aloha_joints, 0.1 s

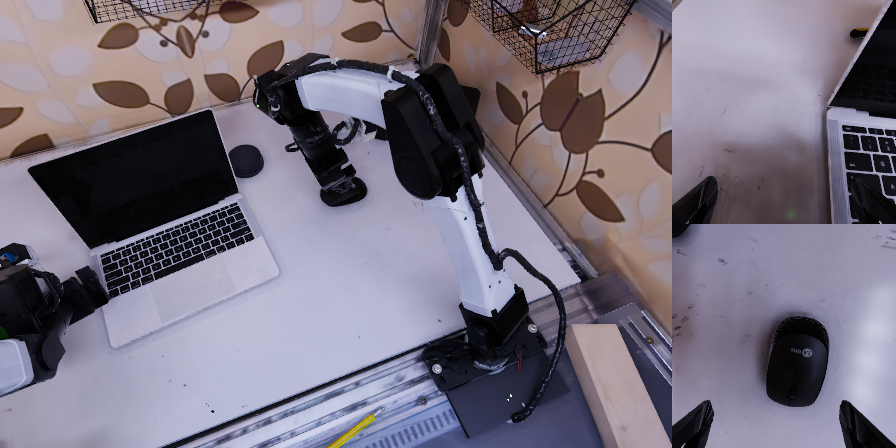R joints 23 126 106 -72 19 108, 404 -193 75, 8 -31 -95, -99 -10 -6, 87. L joints 1 87 21 26 -5 -9, 345 322 41, 77 8 -63, 17 -98 8, 93. Camera -117 3 715, 52 -20 -83, -36 -93 0
[0.019, 1.516, 0.362, 0.450, -0.085, -0.163, 1.00, 0.398, 2.208, 1.842, -1.250, 0.334, 1.890, 0.94]

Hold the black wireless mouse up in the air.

[0.019, 1.516, 0.362, 0.450, -0.085, -0.163, 1.00, 0.379, 2.271, 1.938, -1.363, 0.249, 2.017, 0.93]
